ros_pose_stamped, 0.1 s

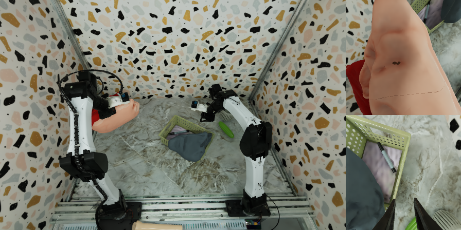R 451 -127 144, 17 39 -91, 95 -30 5, 36. L 371 324 309, 41 -25 -88, -88 -36 -31, 4. Camera -125 62 875, 64 -2 -77, -2 -100 0
right_pose: {position: {x: 0.4509, y: -0.1270, z: 0.1437}, orientation: {x: -0.783, y: -0.583, z: -0.190, w: 0.107}}
right_gripper: {position: 0.0359}
left_pose: {position: {x: 0.3708, y: 0.3242, z: 0.3091}, orientation: {x: -0.786, y: 0.566, z: -0.248, w: 0.020}}
left_gripper: {position: 0.0041}

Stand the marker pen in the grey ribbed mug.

right_pose: {position: {x: 0.4397, y: -0.0863, z: 0.1378}, orientation: {x: -0.735, y: -0.649, z: -0.170, w: 0.103}}
right_gripper: {position: 0.0361}
left_pose: {position: {x: 0.3710, y: 0.3241, z: 0.3090}, orientation: {x: -0.785, y: 0.567, z: -0.249, w: 0.020}}
left_gripper: {position: 0.0000}
